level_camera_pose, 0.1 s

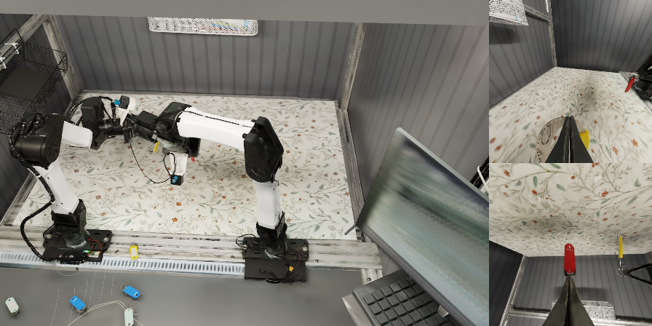R -170 826 830, 13 80 59, -98 2 18, 1. L -316 856 975, 97 9 23, 23 0 -97, 2. Camera 1045, 0 73 68, 100 0 0
R458707458513580559402502518001 L421714494597509523523500403002

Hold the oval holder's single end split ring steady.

R458707458513580559402502518000 L421712493597508521521499402000
